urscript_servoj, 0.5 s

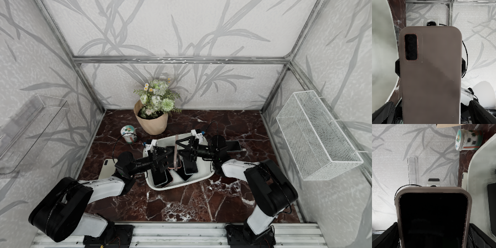R joints 27 101 43 55 -53 89, 321 5 197, 19 98 -3, -2 -2 -100, 77. L joints -24 87 24 65 47 -93, 276 42 197, 32 -95 2, 2 3 100, 87. Camera -60 -28 847, 62 0 -78, 0 -100 0
servoj([0.4650, 1.7542, 0.7490, 0.9609, -0.9236, 1.5510]) # right
rq_move(32) # right
servoj([-0.4276, 1.5156, 0.4178, 1.1343, 0.8152, -1.6234]) # left
rq_move(2) # left

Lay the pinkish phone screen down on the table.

rq_move(93) # right
servoj([-0.4631, 1.5305, 0.4468, 1.1130, 0.7833, -1.6181]) # left
rq_move(0) # left
